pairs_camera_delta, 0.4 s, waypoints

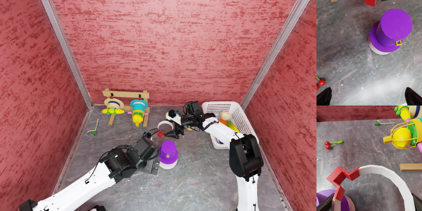R 48 124 881, -89 27 36, 6 -73 69, 86. L -53 237 697, 20 22 95, 95 19 -25, 91. Camera 888, 2 -69 -72

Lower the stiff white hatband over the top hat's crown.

R: position x=+12 y=+38 z=-72 rotation rx=-0.4 ry=-15.9 rz=-14.1 grip=-10 | L: position x=+0 y=+0 z=+0 rotation rx=+0.0 ry=+0.0 rz=+0.0 grip=+1
